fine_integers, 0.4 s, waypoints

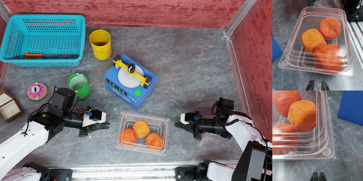R 194 -216 73, 17 84 -52, 98 -18 2, 0. L 183 69 116, -7 -89 -44, -100 6 3, 7. Camera 13 2 851, 39 -6 -92, -2 -100 6
19441,-21633,7279,-17678,-14839,-10123,0,18334,6927,11569,14929,-15558,8954,696

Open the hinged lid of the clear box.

19274,-21170,5738,-18088,-14212,-10531,0,22578,5991,8456,13891,-16119,8944,780
